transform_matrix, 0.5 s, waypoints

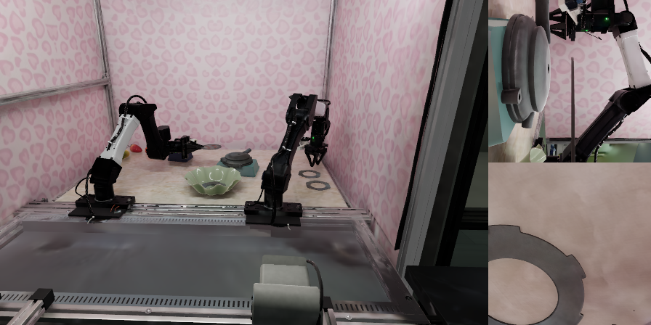R 426 -497 45, -2 1 -100, 75 -66 -2, 40. L 409 36 113, 1 -100 2, 3 2 100, 2. Camera -998 -292 536, 94 8 -33, 9 -100 0
right matrix: 0.661 0.750 -0.016 0.426 0.750 -0.661 0.011 -0.497 -0.002 -0.019 -1.000 0.045; gripper: 0.040
left matrix: 1.000 0.026 0.008 0.409 0.008 0.020 -1.000 0.036 -0.026 0.999 0.020 0.113; gripper: 0.002

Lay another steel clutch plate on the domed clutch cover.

right matrix: 0.607 0.795 -0.009 0.428 0.795 -0.607 0.005 -0.498 -0.001 -0.010 -1.000 0.002; gripper: 0.041
left matrix: 1.000 0.024 0.008 0.409 0.008 0.020 -1.000 0.036 -0.025 0.999 0.020 0.113; gripper: 0.000
